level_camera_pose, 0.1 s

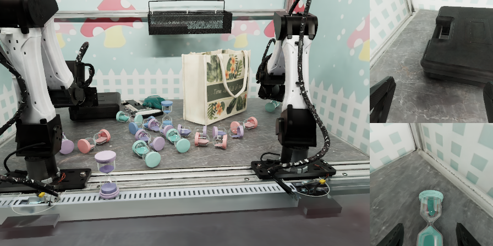R 396 279 1121, 40 50 77, 85 10 -51, 57. L -392 238 914, -36 29 89, 93 4 36, 93. Camera 346, 0 34 94, 100 0 0
R599570530540550577585510449057 L402559479464529589593504536093

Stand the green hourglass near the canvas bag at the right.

R599571533540552576584512447056
